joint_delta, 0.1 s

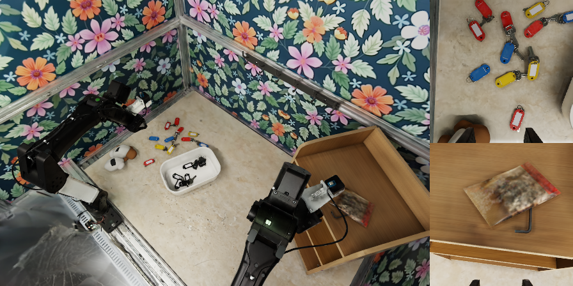R joints 13 93 119 -72 29 28, 395 -297 388, 69 -35 -64, -45 -89 0, 33. L joints 17 78 74 -57 8 14, 322 382 213, 48 2 -88, 2 -100 0, 35. Camera 60 -259 1010, 41 37 -83, 67 -74 0

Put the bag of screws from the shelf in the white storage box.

R500500500500500500501 L501503500511509510499
